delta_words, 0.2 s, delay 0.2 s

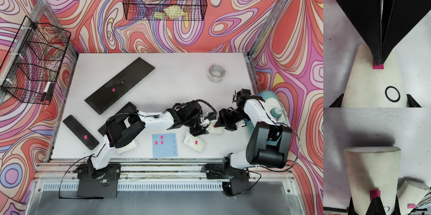R 269 873 352, -45 89 -1, 3 0 -100, 0. L 215 892 355, 76 65 3, 4 -1 -100, 65. Camera 945, -1 89 46, 100 1 0

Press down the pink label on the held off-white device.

R left 8 down 15 tipaway 0 L left 1 tipaway 0 close 10
